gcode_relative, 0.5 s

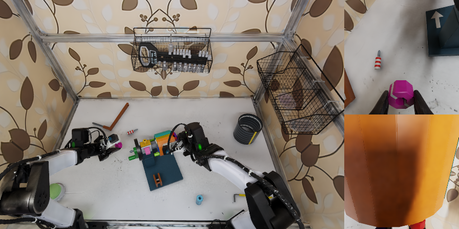R 358 -94 151, 68 40 -61, 59 20 78, 20. L 353 213 83, 51 -60 -61, -85 -42 -31, 31. Camera -112 -78 901, 63 3 -78, 2 -100 -2

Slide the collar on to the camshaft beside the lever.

T1 G91 G1 X0.0 Y0.0 Z0.0 A0.0 B0.1 C-0.3 S0.0
T2 G91 G1 X-38.0 Y-13.1 Z21.6 A-6.0 B-16.8 C-9.4 S0.0
